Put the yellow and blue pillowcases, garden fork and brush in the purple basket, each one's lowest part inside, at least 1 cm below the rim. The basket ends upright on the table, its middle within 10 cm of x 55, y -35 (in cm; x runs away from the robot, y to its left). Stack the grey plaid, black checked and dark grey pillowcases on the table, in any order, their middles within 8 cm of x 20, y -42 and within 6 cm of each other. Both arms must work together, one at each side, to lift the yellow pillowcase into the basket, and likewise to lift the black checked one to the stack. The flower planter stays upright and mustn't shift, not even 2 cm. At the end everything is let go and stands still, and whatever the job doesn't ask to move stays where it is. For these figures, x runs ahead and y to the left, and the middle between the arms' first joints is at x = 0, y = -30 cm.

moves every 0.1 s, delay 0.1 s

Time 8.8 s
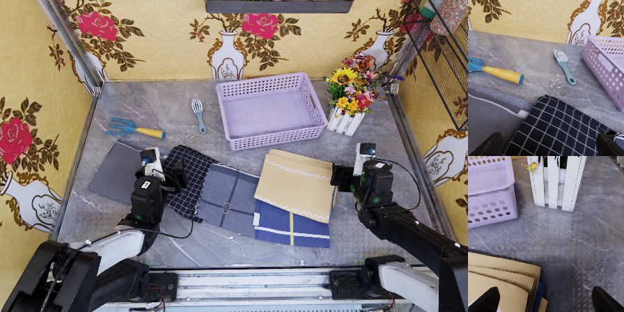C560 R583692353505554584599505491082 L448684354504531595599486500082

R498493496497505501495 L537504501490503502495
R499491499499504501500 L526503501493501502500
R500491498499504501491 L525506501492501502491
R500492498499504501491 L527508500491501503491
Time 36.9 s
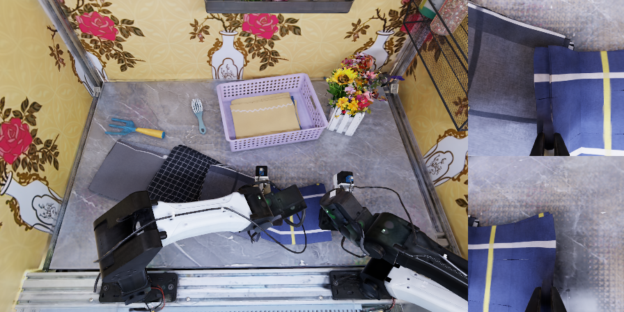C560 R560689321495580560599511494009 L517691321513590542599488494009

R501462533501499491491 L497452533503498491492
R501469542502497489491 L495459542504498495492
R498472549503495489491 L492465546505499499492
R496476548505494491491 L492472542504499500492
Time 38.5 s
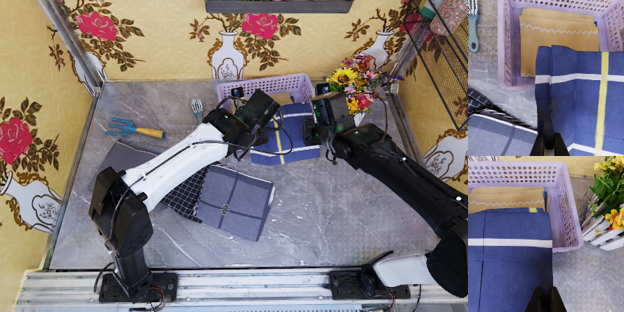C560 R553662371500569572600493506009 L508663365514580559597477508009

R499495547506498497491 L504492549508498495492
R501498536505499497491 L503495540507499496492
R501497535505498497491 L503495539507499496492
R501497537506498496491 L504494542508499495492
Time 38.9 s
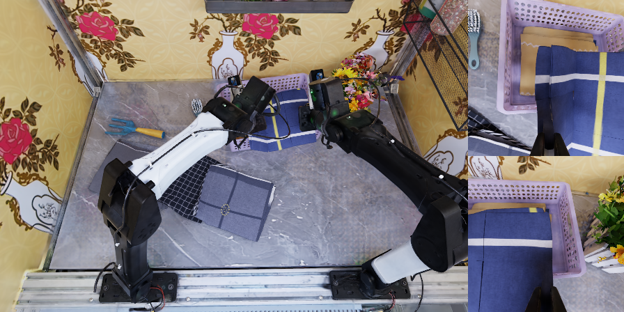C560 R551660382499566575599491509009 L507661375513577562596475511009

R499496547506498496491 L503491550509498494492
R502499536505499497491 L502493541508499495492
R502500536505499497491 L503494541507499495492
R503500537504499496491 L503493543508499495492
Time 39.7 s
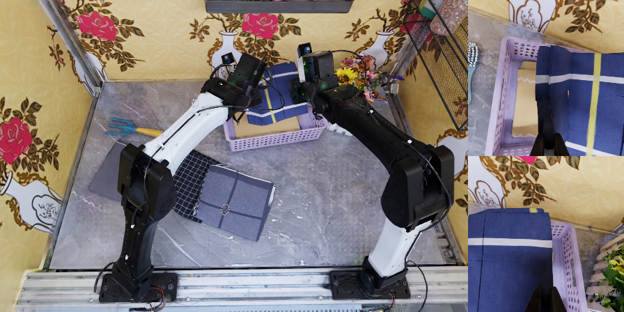C560 R546657407496558581598486515009 L505659397512571569594469516009

R508552515484503494491 L502539521489506495492
R512554504482504494491 L504539511488508495492
R513557500481505494491 L506540507487509495492
R514558499481506494491 L506541506486509494492
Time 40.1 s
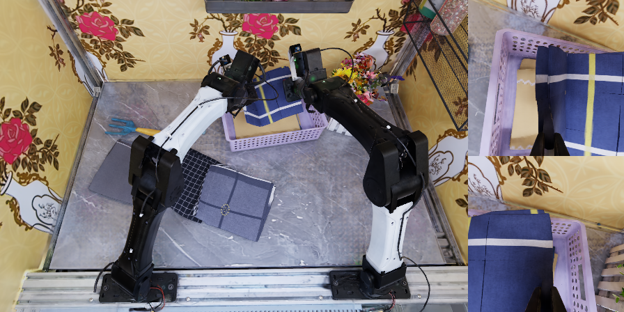C560 R545668413497567575597484518009 L503669402515578561593468518009

R514556498481507495491 L507541507486509494492
R516553498485506496491 L504542505490508495492
R518546497490506497491 L502539503493507496492
R518539497493505498491 L502533502497506497492
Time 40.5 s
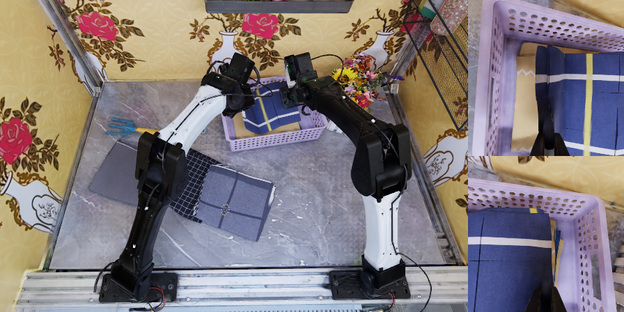C560 R545681413501577564597484518009 L503680403519584550593468519009

R517535499495505498491 L504527505499506496492
R515533501496504498491 L505521507501505496492
R514530502497504498491 L505515508502504496492
R514529502498504498491 L504514508502504496492
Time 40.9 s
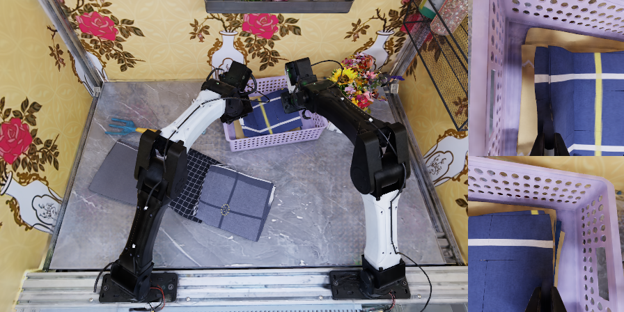C560 R547686412502579561597484518009 L502687402520587546593469518009

R514528502498504498491 L503514507502504496492
R514528502498504498491 L502514507502504496492
R514528502498504498491 L502513507502504496492
R514527501498504498491 L504510507502504496492
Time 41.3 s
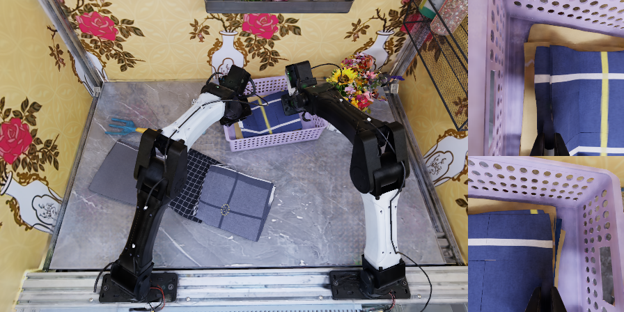C560 R547689413502579561597484518009 L501691402520587546593469518009

R513524501498503498519 L506506506503504496520
R512522501498503498519 L506505506502503496520
R511520501498503498515 L505505505502503496515
R512518502499504499500 L507507499500504496500
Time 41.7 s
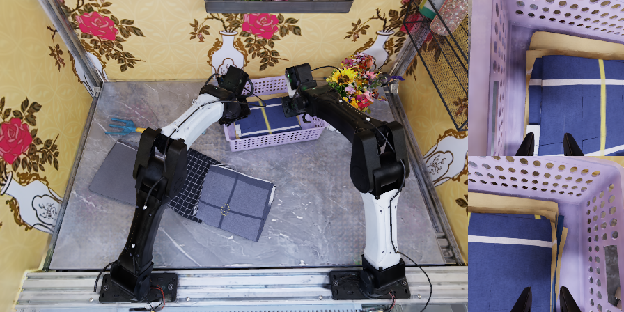C560 R547691412501580560597484519026 L500691404520585549593468518027

R512517503500505499500 L510508495498505496500
R512517503500505499500 L510509493497506497500
R511512505501505499500 L510505494497506497500
R508505507502504499500 L509504495498505497500
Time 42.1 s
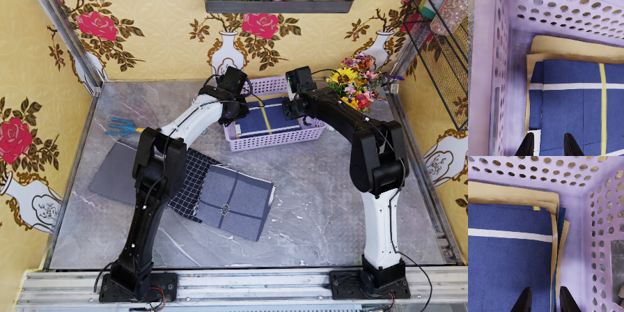C560 R549695411502582558597484519027 L500692405521585549593467518027

R505498506503503500500 L506504496498504498500
R502496505503502500500 L504504496
R500496503 L502502498
L501502499
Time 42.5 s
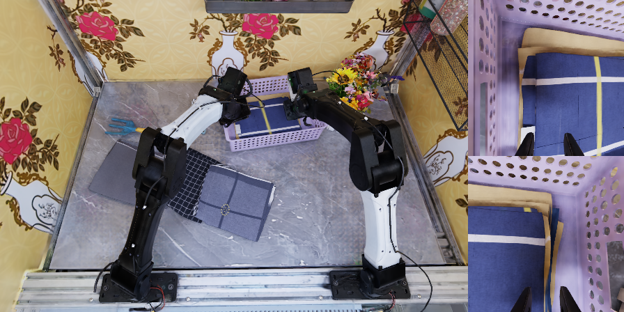C560 R550696413504580559597483516027 L502693404525585547592465515027

hold
L500502499
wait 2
L499502500
L499502500
L499502500
hold
L499502500
R500492498 L499494500501499501500
R500484497 L499486500502499500500
R499462494 L498464499504499499500
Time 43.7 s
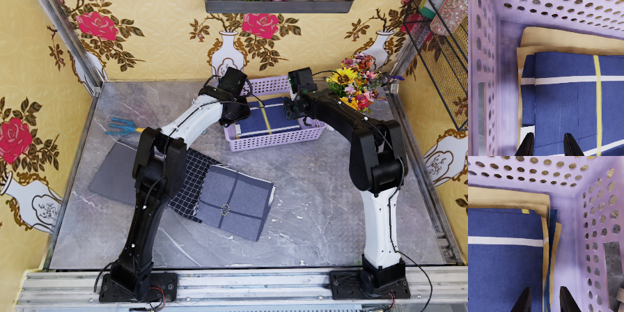C560 R551696413505580559597482516027 L502693404525585547592465514027

R498439493 L498442499506499497500
R495427487502502502500 L496428495508501497500
R493424477502503503500 L495418491510502496500
R489446462500505503500 L490434481509505499500
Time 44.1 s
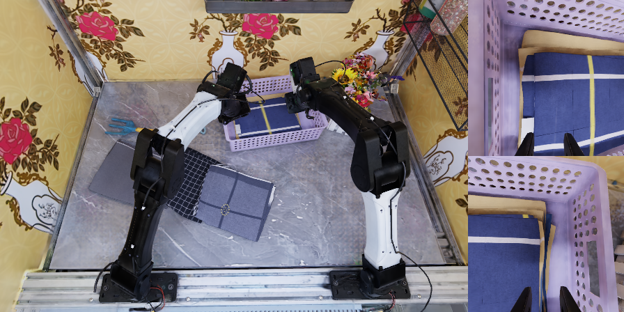C560 R551685411505581558597483515027 L501685403525584548592465514027

R486470453497506504500 L487457472505507501500
R487488453496506504500 L486482470501507503500
R489501454494508504500 L487496471500508504500
R491503456496509504500 L487500472500508504500
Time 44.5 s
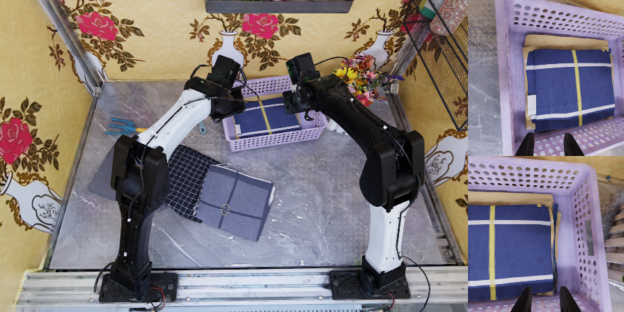C560 R546676399505582557598487511027 L497675395526583549594466508027

R489501455497510505500 L486497470501509503500
R491496465499508504500 L492487480504507501500
R491493467500508505500 L492485482505508500500
R492496465500509505500 L491487481505508500500
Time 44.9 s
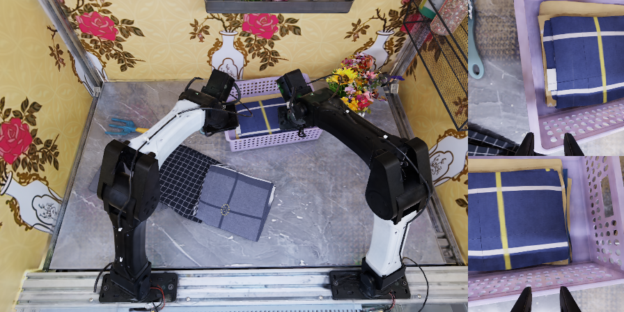C560 R542679387506586551599490505027 L492680384524587543596473503027

R490500457499509505500 L488494473503509502500
R490497467500507504500 L491492480503507501500
R490496468500508505505 L491492481503507501500
R492498466499509505505 L491493480503508501500
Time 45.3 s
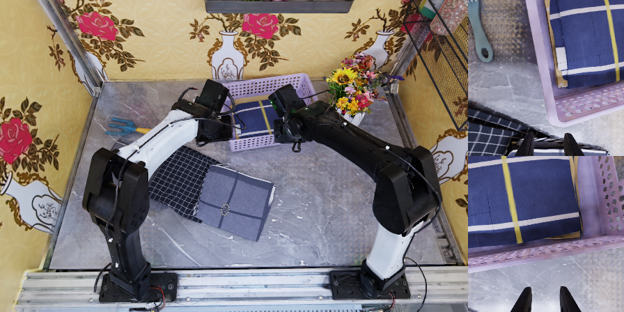C560 R538682375506587548600494499028 L488682376523589541597477496027

R491501457498510505500 L487497473502509502500
R493499465499508504500 L490494479502507501500
R493499465499508504500 L491493480503507501505
R494501464498509504500 L490495479502508501505
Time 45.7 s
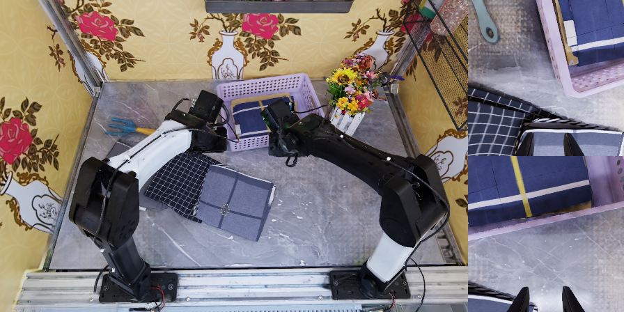C560 R533684364505589546600498493031 L484684368522590537598481489028

R492503457497510504500 L487499472501508502500
R494501464498508503500 L490497479501507501500
R496501464498509503500 L490497479502507502500
R497502463498510503500 L489499477501508502500
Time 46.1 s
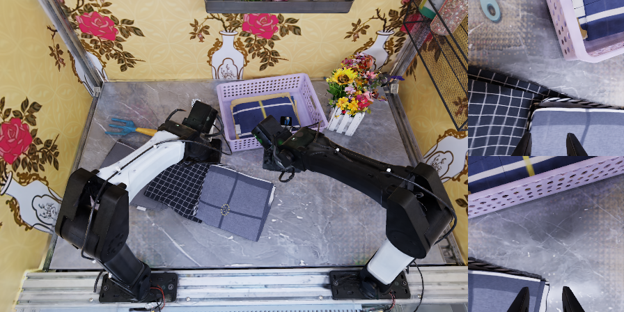C560 R529686353504590542599502486031 L480686360521592535597484483032

R494504456497510503500 L486502471500508503500
R496502465498508503500 L490499478501507502500
R498506466498509503500 L491499480501506502500
R499509468498509503500 L492501480501506502500
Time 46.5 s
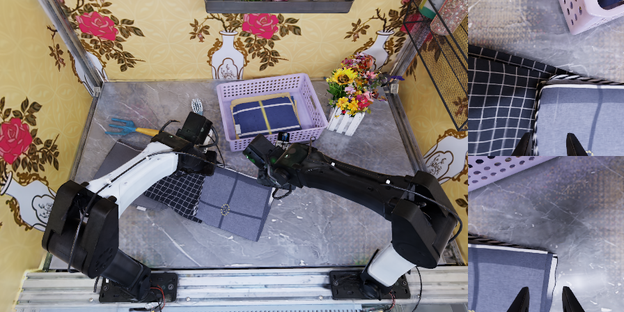C560 R525689342503592539598505480031 L476689352520593532596488476032

R498511467498509502500 L491503479500506502500
R496508471499507503500 L492501482501505501500
R498503481500506503500 L496497490502504500500
R500502485500506502500 L497496492502503499500
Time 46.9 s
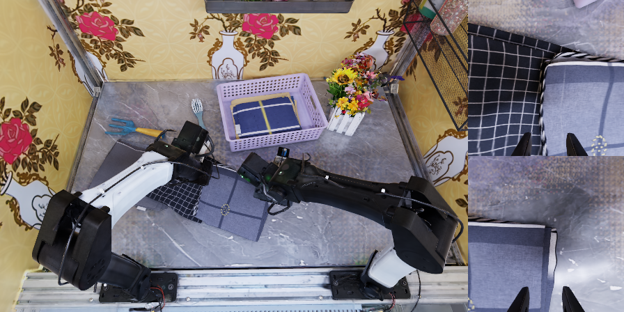C560 R523693332504593536596506474031 L473691345518594529595490472032

R499502488500505502500 L498496495502502499500
R499503487500503502500 L498497494
R501505488 L499496495
R501504489500502501500 L500496496502502499500
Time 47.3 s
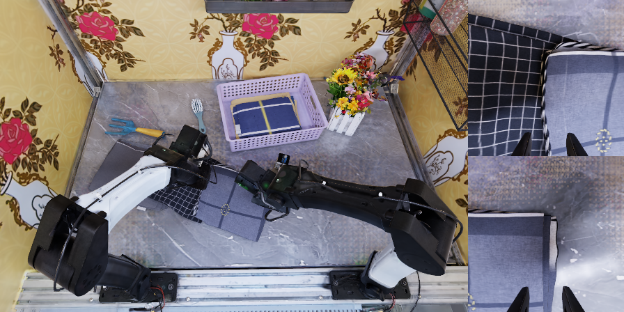C560 R522695329504593535595508470031 L472692343518594529595491470032

R500502490 L500495497502502499500
R500502491 L500496497502502499500
R500503490500502501500 L500496497
R502502492 L500495497
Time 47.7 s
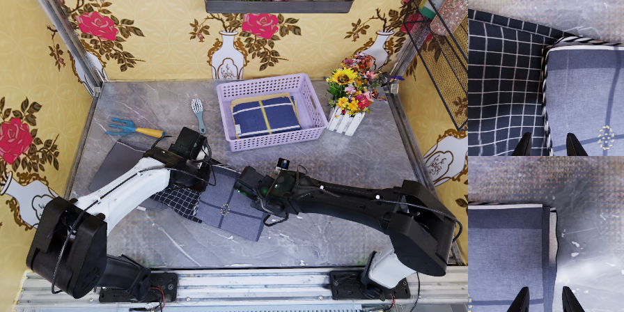C560 R521697327503594535594509468031 L471693342518594528595491469032

R502500494 L501494499503501498500
R503499496 L501494500503500498500
R504499496 L501494500502500498500
R504499496 L502494501
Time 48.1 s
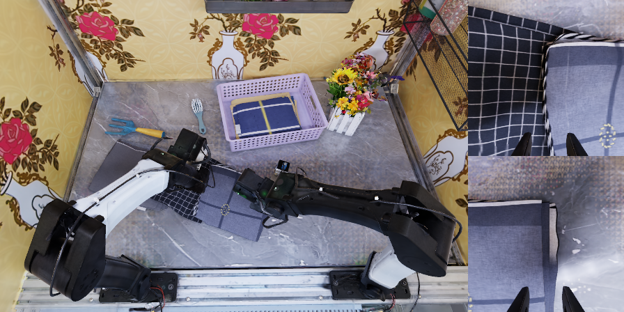C560 R521698326503594535594510467031 L471693341518594529595491469032

R504499496 L502495501
R503498497 L501497500
R502497498 L501498501
R502498499
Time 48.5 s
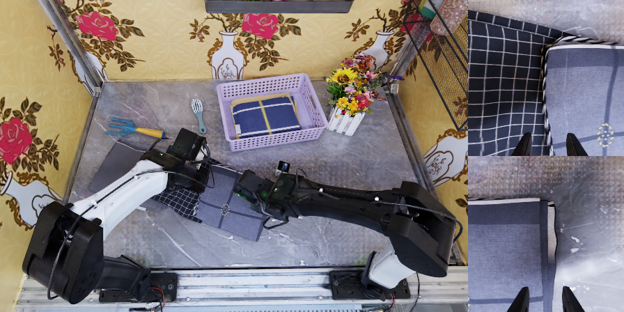C560 R521698325503594535594510467031 L471692342519594530595491469032

R502499499
R502500499
hold
hold
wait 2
